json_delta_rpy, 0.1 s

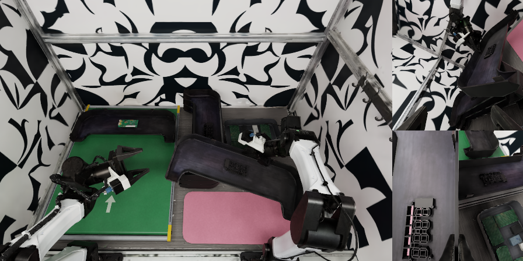R 339 -235 202, 31 67 -68, 95 -28 16, 4. L 257 124 280, 30 -95 5, -44 -19 -88, 72. Camera -104 -43 911, 61 -1 -79, -1 -100 1

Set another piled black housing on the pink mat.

{"right": {"position": {"x": -5.8, "y": 2.8, "z": -2.0}, "rotation": {"roll": 0.3, "pitch": -0.1, "yaw": 1.6}, "grip": 0.00}, "left": {"position": {"x": -3.5, "y": -1.3, "z": 2.6}, "rotation": {"roll": -0.4, "pitch": -0.5, "yaw": -0.3}}}
